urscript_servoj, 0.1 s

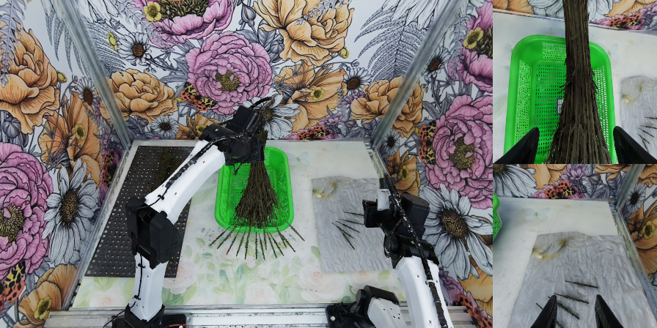R joints -20 44 31 -19 -12 -12, 277 -368 185, 85 -9 -51, -6 -100 6, 37. L joints -37 117 124 -61 -6 -34, 426 7 259, 55 -28 -79, -10 -96 27, 74. Camera -134 60 865, 65 -5 -76, -6 -100 2
servoj([-0.3471, 0.7675, 0.5456, -0.3311, -0.2089, -0.2017]) # right
rq_move(155) # right
servoj([-0.6445, 2.0366, 2.1728, -1.0630, -0.1054, -0.5948]) # left
rq_move(56) # left

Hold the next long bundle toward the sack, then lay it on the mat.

rq_move(153) # right
servoj([-0.6826, 2.0988, 2.2948, -1.1311, -0.1920, -0.6736]) # left
rq_move(55) # left
